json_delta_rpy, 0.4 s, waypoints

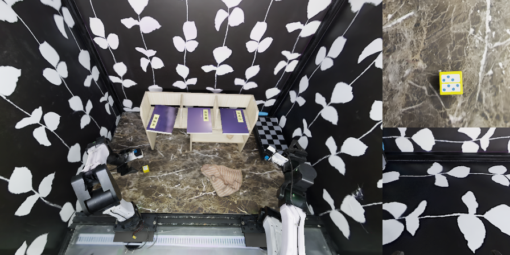R 268 -408 294, 94 -33 -1, 1 -1 100, 69. L 259 349 106, 21 -48 -85, -95 -30 -6, 78. Camera -113 52 893, 63 -1 -78, 1 -100 2

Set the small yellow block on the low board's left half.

{"right": {"rotation": {"roll": -0.1, "pitch": -0.1, "yaw": 0.0}, "grip": 0.75}, "left": {"position": {"x": -12.6, "y": 0.5, "z": -10.2}, "rotation": {"roll": -2.2, "pitch": 3.6, "yaw": 0.3}, "grip": 0.84}}
